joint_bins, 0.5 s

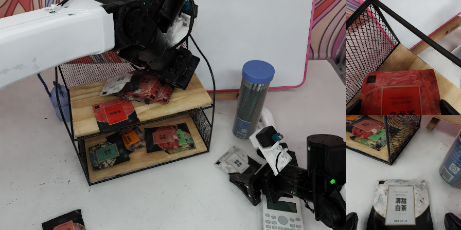R joints 9 100 12 54 -29 -19, 303 -173 26, 65 59 -48, 68 -73 2, 93. L joints -39 113 105 -42 -10 2, 430 -3 207, 58 -25 -77, -55 -83 -14, 74. Camera -65 -5 572, 70 1 -71, -1 -100 -2

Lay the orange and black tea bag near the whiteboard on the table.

127 95 129 94 127 127 254 131 89 111 98 125 120 183
